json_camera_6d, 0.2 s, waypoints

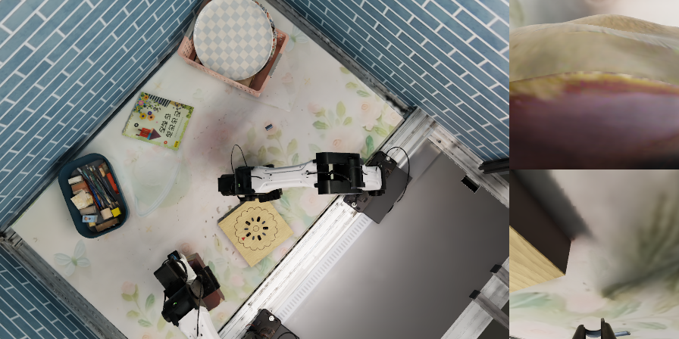R 65 43 1244, 36 3 93, -20 -97 11, 11. L -161 332 1160, 1 11 99, 84 -54 5, 74. Camera 1283, 0 -9 -100
{"right": {"position": [0.065, 0.043, 1.244], "rotation": [-0.913, 0.222, 0.343, -0.196, -0.974, 0.110], "gripper": 0.011}, "left": {"position": [-0.161, 0.332, 1.160], "rotation": [-0.544, -0.833, 0.099, 0.839, -0.543, 0.048], "gripper": 0.074}}

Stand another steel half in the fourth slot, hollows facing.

{"right": {"position": [0.061, 0.044, 1.228], "rotation": [-0.926, 0.329, 0.183, -0.280, -0.928, 0.246], "gripper": 0.009}, "left": {"position": [-0.161, 0.332, 1.160], "rotation": [-0.549, -0.830, 0.099, 0.836, -0.547, 0.050], "gripper": 0.034}}
